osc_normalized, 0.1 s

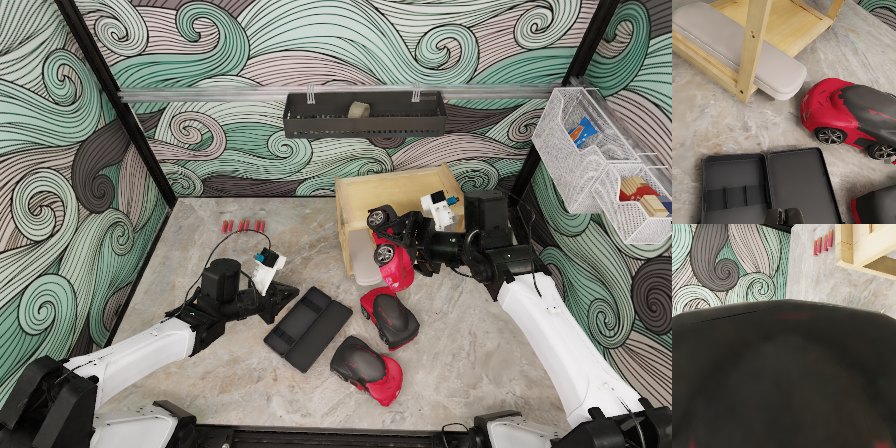R 302 -116 314, 39 85 -36, 9 -42 -90, 84. L 288 93 149, 50 -73 -46, -69 -66 29, 4. Camera -128 -43 859, 66 5 -75, 3 -100 -4

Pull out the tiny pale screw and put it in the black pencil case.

[0.054, -0.050, 0.055, -0.105, -0.028, -0.019, -0.48, 0.010, -0.001, -0.040, 0.051, 0.014, -0.004, 1.00]
